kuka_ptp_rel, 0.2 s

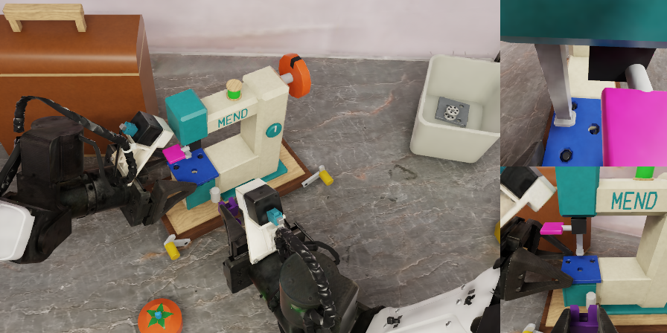R joints 56 99 26 67 27 3, 293 -5 142, 87 48 -10, 48 -88 0, 20. L joints -18 101 40 34 36 17, 380 79 104, 50 -78 -37, -84 -54 1, 60. Camera -29 0 681, 59 -4 -81, -2 -100 4

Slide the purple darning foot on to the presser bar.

R: GRIP(10.0)
L: PTP_REL {A1 0.07, A2 -0.09, A3 0.24, A4 -0.66, A5 -0.45, A6 0.36}
L: GRIP(72.3)
